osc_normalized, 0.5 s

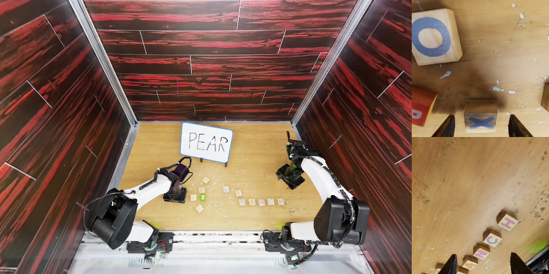R 228 -322 115, -1 0 -100, -84 -55 1, 51. L 180 202 23, 0 -1 -100, -11 -99 1, 52. Camera -112 55 891, 63 0 -78, 0 -100 0

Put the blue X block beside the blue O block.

[0.000, 0.000, 0.000, 0.000, 0.000, 0.000, -0.10, 0.002, 0.000, -0.001, 0.000, 0.000, 0.000, -0.10]
